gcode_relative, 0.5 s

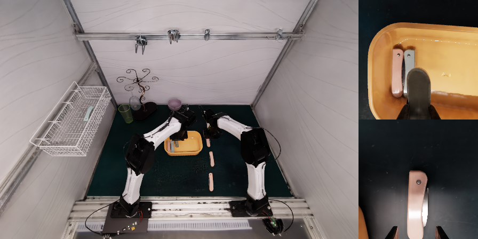R 407 -142 51, 16 0 -99, 0 -100 0, 37. L 360 76 119, 24 13 -96, 11 -99 -10, 20. Camera -124 68 879, 64 -1 -77, -1 -100 0

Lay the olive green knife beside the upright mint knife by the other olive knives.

T1 G91 G1 X0.0 Y0.0 Z0.0 A0.0 B0.0 C0.0 S36.9
T2 G91 G1 X-2.4 Y3.7 Z1.3 A0.1 B0.3 C0.6 S15.9
